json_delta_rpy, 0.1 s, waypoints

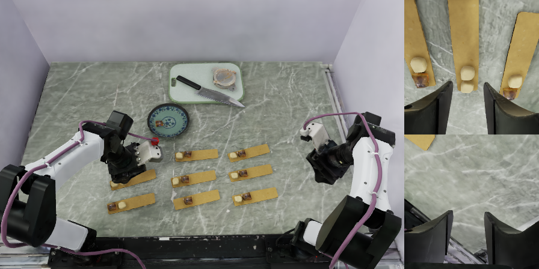R 190 -368 129, 25 29 -92, 74 -67 -1, 40. L 222 210 59, 6 -26 -96, -96 -27 1, 40. Camera -179 6 955, 52 -3 -85, -2 -100 3

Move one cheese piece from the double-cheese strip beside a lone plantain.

{"right": {"position": {"x": -0.2, "y": -0.4, "z": 0.2}, "rotation": {"roll": -0.1, "pitch": 0.1, "yaw": -0.2}}, "left": {"position": {"x": -2.0, "y": 9.7, "z": -12.9}, "rotation": {"roll": 1.5, "pitch": 0.2, "yaw": 0.8}, "grip": 0.45}}
